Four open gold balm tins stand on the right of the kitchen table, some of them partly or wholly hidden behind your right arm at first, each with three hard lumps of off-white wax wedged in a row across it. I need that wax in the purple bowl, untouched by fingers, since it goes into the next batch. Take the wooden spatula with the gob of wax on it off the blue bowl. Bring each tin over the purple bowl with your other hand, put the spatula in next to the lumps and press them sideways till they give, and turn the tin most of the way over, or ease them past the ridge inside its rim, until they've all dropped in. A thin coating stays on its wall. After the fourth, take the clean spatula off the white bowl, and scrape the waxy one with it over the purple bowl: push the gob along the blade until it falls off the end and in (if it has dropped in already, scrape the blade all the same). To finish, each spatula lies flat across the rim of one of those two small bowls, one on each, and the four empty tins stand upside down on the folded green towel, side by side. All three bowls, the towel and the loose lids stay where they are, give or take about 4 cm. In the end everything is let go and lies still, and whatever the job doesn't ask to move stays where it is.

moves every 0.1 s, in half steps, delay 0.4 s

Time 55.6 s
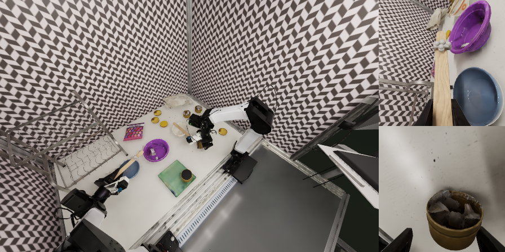C551 R522681359495600496474503596082 L411659308523524594542585468019

R443450515498480623500
R449446518502482623500
R460454517503486616500
R470460517503490612500
R480470514498496588500
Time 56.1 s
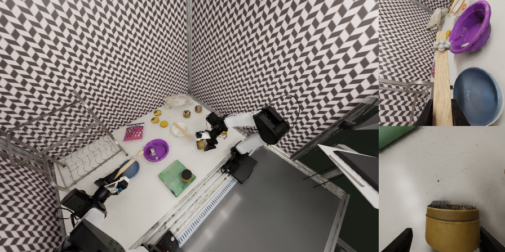C551 R521684358448583482475505597082 L411659308523524594542585468019

R486478513497500566500
R486470516508500547500
R488468517512500534500
R488466517517500525500
R492470515512500521500
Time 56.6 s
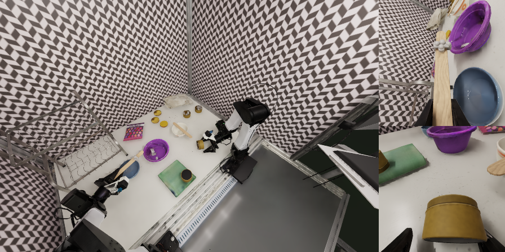C551 R520687357412539474475509596082 L411659308523524594542585468019

R494472514511500519500
R494474514509500518500
R493476512510500515500
R494482510508500512500
R497488508506500508500
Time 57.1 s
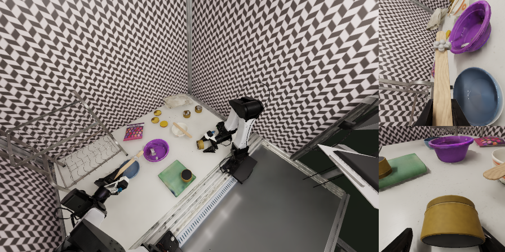C551 R519687357409531474474506596082 L411659308523524594542585468019

R499496503
hold
hold
hold
hold
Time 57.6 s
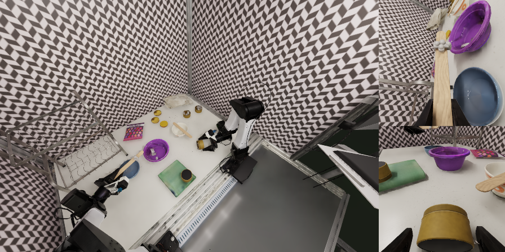C551 R518683359406524475474499597082 L411659308523524594542585468019

R502504499
hold
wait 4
R489498514504506500500
R480494528507512501500
R480500510504510500500
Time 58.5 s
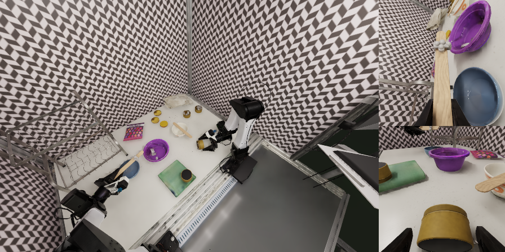C551 R518683359406524475474499597082 L411659308523524594542585468019

R483506493501506497500
R488506495501504497500
R492504502503504496500
R495500512506504499460
R496500506505504497460
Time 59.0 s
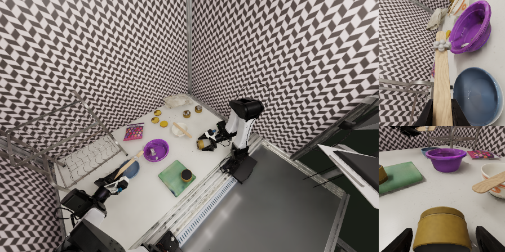C551 R517684359405523478477500597082 L411659308523524594542585468019

R496502502505502497460
R498502501505502497460
R498502501505502497460
R499502503504502498460
R503488492489502492490
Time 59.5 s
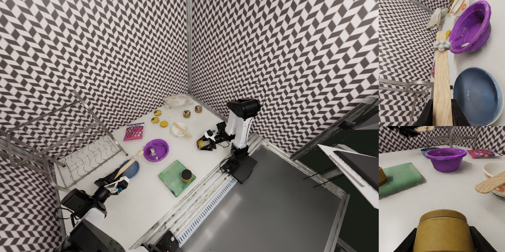C551 R516684358405523478478502598062 L411659308523524594542585468019

R505474482474502488490
R490444480472496487490
R479428479469490486490
R443416483468476484490
R417410485465464484490
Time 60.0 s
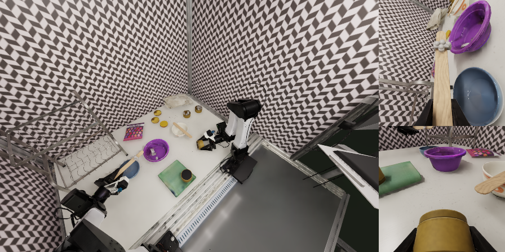C551 R516683358405525480480501598062 L411659308523524594542585468019

R390428480464456480490
R380444478464454477490
R380468472463452474490
R380480469465452473490
R386486471467452474490 L499490512506494517490
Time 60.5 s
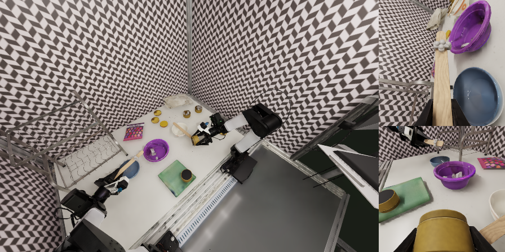C551 R504666356411527463464509593062 L411659308523524594542585468019

R393486468468452476490 L497478521511488532490
R407484469470456479490 L512468530519484544490
R421482470470460479490 L526460536525484548490
R433482472472468483490 L536462533529486541490
R438482477472472484490 L537466531531486536490
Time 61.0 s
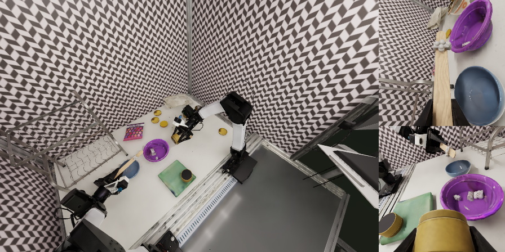C551 R475661354433530432439529574062 L411658308520524595539587470019

R452484483479480493490 L535484521522490523490
R458484491484486499490 L532500516515494513490
R487482491483494497490 L515504508509494505490
R498480492484498499490 L504508505504496500490
R509480491485500496490 L499504503
